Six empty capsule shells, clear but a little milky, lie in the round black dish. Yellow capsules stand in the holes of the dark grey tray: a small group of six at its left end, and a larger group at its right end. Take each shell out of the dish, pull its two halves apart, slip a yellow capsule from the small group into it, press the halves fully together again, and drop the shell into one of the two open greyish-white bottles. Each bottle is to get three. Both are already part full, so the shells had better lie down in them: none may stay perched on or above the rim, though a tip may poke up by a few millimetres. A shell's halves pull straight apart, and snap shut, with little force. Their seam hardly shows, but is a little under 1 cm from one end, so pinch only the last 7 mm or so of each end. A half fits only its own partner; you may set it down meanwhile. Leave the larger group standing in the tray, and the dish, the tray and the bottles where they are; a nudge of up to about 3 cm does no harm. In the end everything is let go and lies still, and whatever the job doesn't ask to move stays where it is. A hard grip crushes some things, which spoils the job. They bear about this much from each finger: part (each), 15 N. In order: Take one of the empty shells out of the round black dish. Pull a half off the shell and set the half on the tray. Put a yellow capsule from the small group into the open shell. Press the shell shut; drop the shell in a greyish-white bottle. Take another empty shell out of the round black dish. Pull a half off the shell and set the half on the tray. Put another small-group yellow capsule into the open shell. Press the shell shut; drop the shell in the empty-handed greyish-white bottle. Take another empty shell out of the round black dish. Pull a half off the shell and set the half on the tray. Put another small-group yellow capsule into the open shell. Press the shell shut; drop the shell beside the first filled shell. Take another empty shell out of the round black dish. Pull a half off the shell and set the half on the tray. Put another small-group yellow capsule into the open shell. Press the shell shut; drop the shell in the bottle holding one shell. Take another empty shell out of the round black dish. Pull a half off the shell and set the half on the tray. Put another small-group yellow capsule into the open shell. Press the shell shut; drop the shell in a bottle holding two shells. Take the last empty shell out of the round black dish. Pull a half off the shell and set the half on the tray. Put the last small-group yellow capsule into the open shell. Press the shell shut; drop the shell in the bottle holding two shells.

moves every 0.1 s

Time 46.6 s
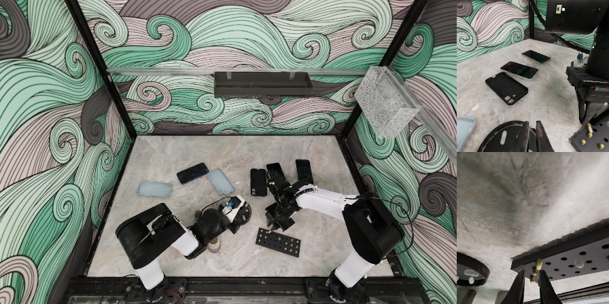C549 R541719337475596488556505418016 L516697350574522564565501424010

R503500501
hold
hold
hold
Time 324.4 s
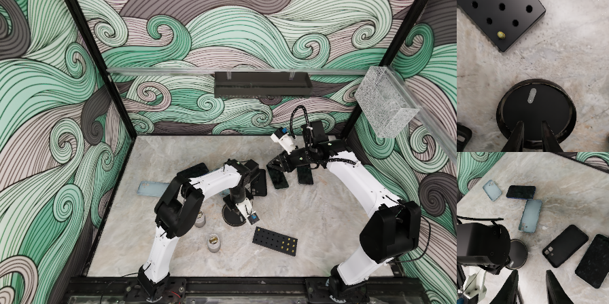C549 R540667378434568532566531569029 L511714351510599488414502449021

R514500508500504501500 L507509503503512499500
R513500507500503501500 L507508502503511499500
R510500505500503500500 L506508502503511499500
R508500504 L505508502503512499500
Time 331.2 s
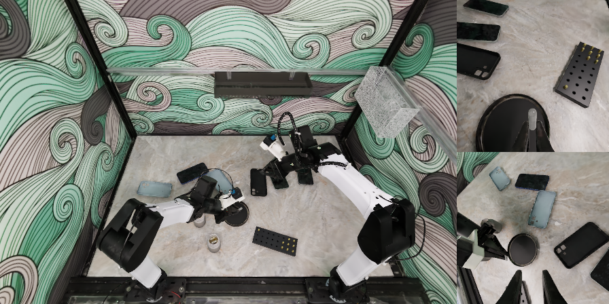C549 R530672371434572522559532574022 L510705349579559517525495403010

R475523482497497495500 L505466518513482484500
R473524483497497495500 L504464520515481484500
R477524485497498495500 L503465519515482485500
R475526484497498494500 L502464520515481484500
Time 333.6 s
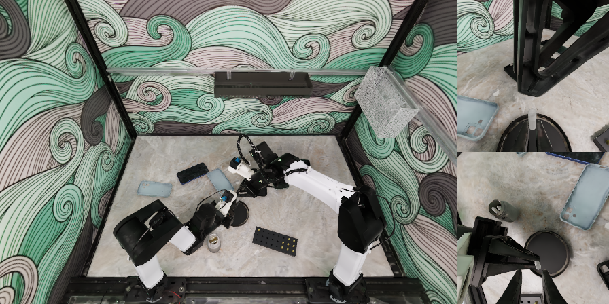C549 R509689359441580503547532582022 L508701357566528570573501431009

R502503500 L501480503506499494500
R502502500 L501484502505500496500
L500490501503500498500
L500496501
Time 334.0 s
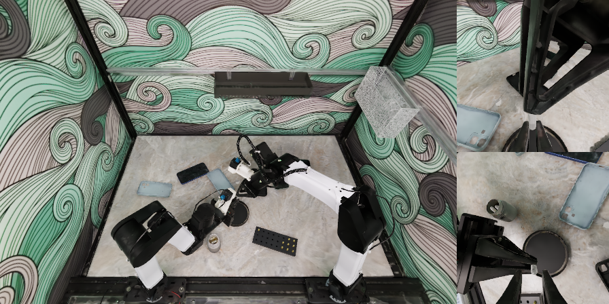C549 R509689359441581503547531582022 L508696358566521572573501432009

L500500500
L500503500
L500503500
L500503500
L500503500
L500503499
L500503500
L501503499
L500503499
L500502500
L500502500
L501502500
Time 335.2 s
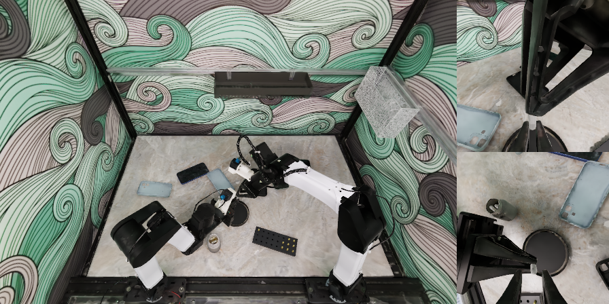C549 R510689359442581503547531582022 L508697358566522572573501432010

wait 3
L501496501501500498500
L501492501503500497500
L502490502503500496500
L502488502504500495500
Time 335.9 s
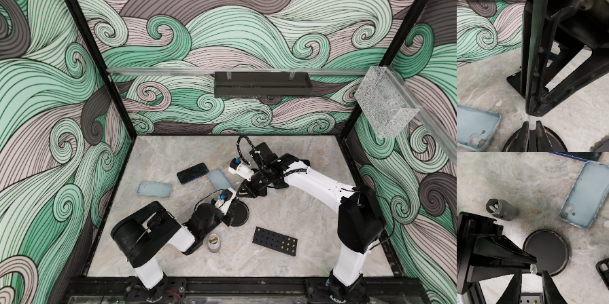C549 R510689359442581503547531582022 L508696358566521572573501432010

L502489502503500496500
L502490501503500496500
L501492501502500497500
L501492501502500497500
L501492502502500497500
L501492501502500497500
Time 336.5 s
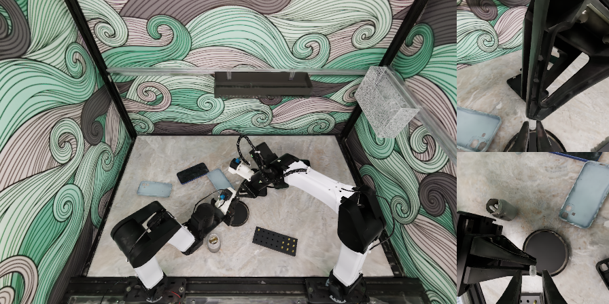C549 R510689359442581503547531582022 L508695358567519572573501432010

L501493501502500497500
L501495501
L501497501
hold
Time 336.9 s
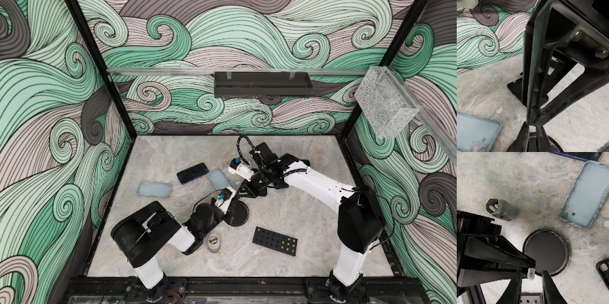C549 R510689359442581503547531582022 L508693358567516572573501432010

hold
L500502500
L500502500
L500502500
L500502500
L501502500
L501502500
hold
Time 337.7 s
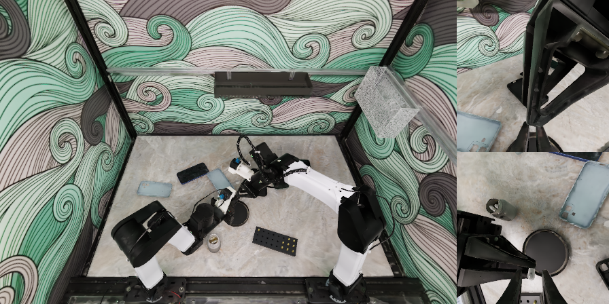C549 R510689359442581503547531582022 L508693358567516572573501432010

hold
hold
R500500500500500500486
R500500500500500500487
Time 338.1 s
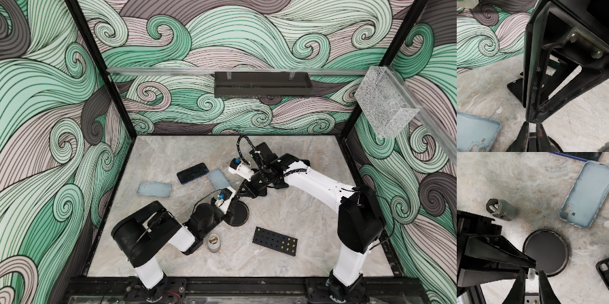C549 R510689359442581503547531582012 L509693358567516572573501432010

R499500500500500500494
R500500500
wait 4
R500495502 L499504500499500501500
R501491504501501500500 L499508499497500503500
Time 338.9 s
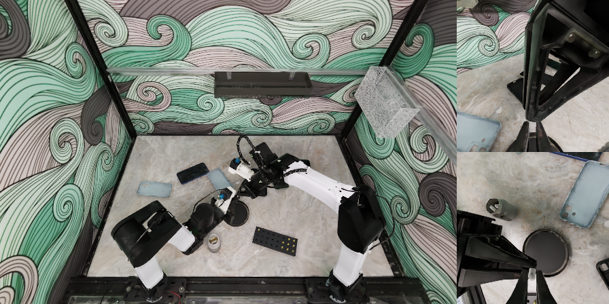C549 R510690359442581503548532582010 L509693358567516572573501432010

R502484506 L499511499496500503500
R502478507 L498513498496500504500
R502472508 L497513498496499504500
R502471508 L496514497496499504500
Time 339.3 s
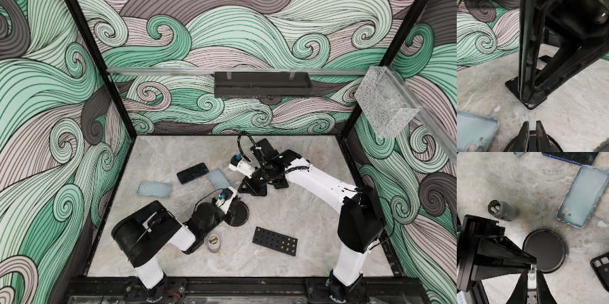C549 R510686360443582504548530582010 L509694358568518571572501431010

R513479504501507500500 L496509498498499503500
R524487500501515498500 L496507499
R529496491501522497500 L496506498
R528498487504527497500 L496505498
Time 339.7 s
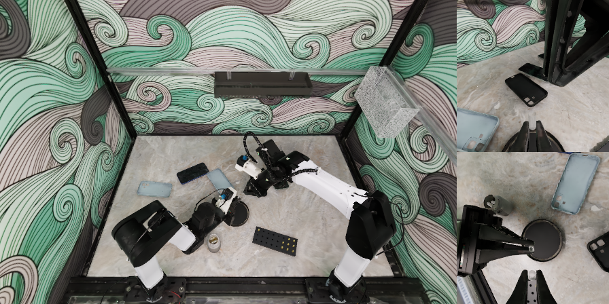C549 R517685357447584508559530575010 L509696358567520571573501431010

R523500488506529498500 L496504499
R518502490507530498500 L497504498
R515505491507530498500 L497503498
R515505492508532497500 L498502499
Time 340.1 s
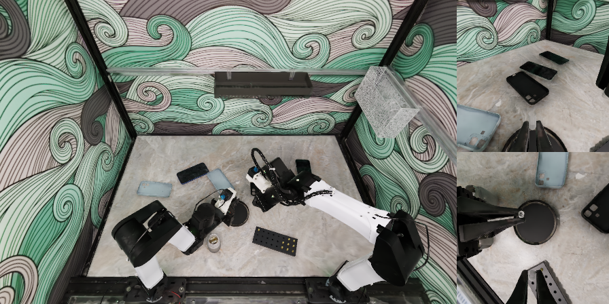C549 R524690347456587521577524560010 L508697358566521572573501432010

R515505493507533497500
R516505493507533498500
R517506494507534498500
R518508492507534498500
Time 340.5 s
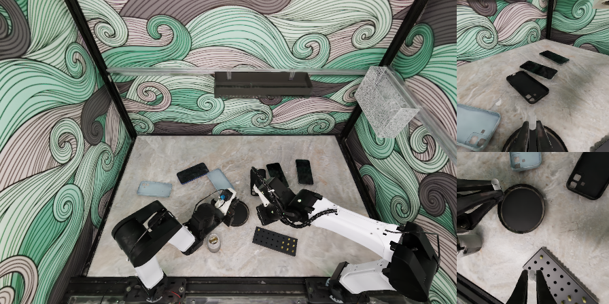C549 R529695339469589532591517539010 L508697358566521572573501432010

R517509492506534498500
R517511493506535498500
R518513494505535498500
R519517493505535497500
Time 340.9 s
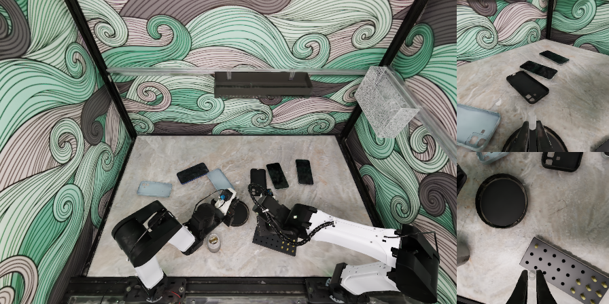C549 R532701333483590540598513514010 L508697358566521572573501432010

R518522496504535496500
R516528499503535494500
R513530504502534494500
R511527506503531495500
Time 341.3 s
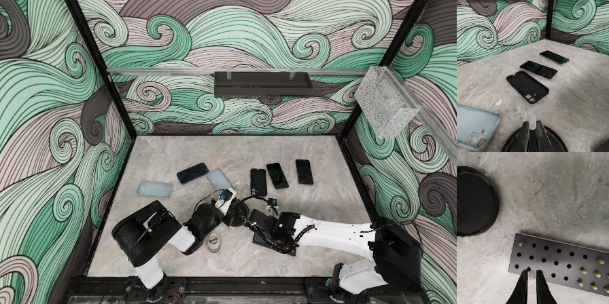C549 R534710330498591540599507489010 L508697358566521572573501432010

R508518508504526497500
R504511509506518499500
R501506510506511500500
R499504510507507500500
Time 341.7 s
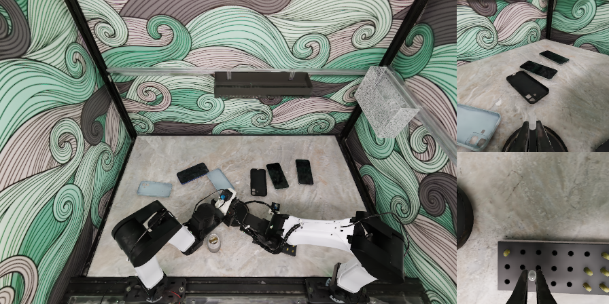C549 R536717330508592538595504470010 L508697358566521572573501432010

R500502509506504500500
R502504508505503498500
R505505506504503496500
R506507506504503495500
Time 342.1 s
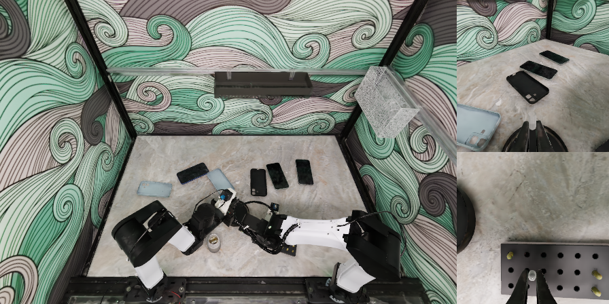C549 R535718331508592539595505469010 L508697358566521572573501432010

R506507506504503495500
R506506506504502495500
R506504506504502495500
R506503505504502495500
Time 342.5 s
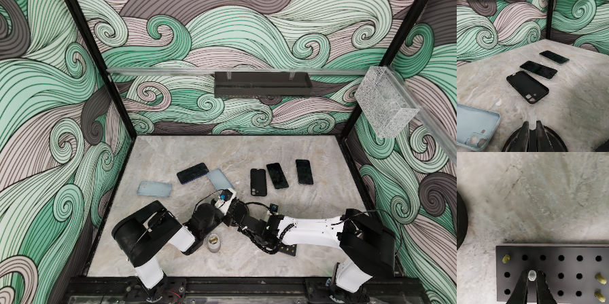C549 R535721331510592538595503469010 L508697358566521572573501432010

R506501505504502496500
R506500506504502496500
R506499506505502497500
R506499506505502497500
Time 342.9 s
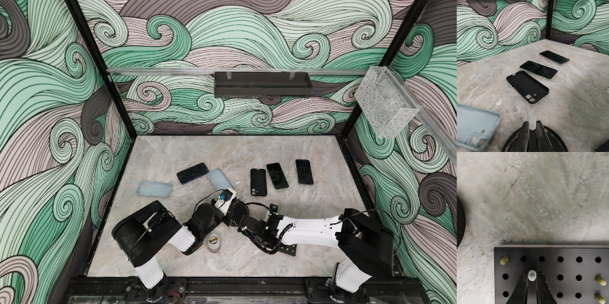C549 R536721331511592538595502469010 L508697358566521572573501432010

R505499505504502497500
R504500503503502498500
R503500501
hold
